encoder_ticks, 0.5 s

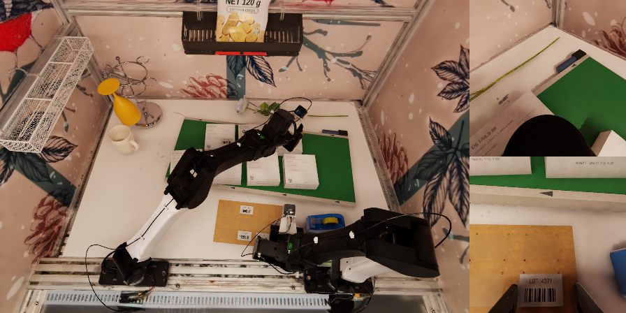R joints 78 83 21 -21 48 78, 157 -154 23, 73 -7 -68, -7 -100 3, 54. L joints -47 146 124 -8 0 0, 474 -204 126, 59 -63 -51, -73 -68 0, 42. Camera -128 10 886, 54 1 -84, 3 -100 1
2937,2988,2284,1814,2589,2939,54,1516,3704,3453,1958,2051,2050,42

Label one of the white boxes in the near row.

2939,3006,2281,1840,2590,2942,53,1516,3685,3461,1974,2052,2049,0
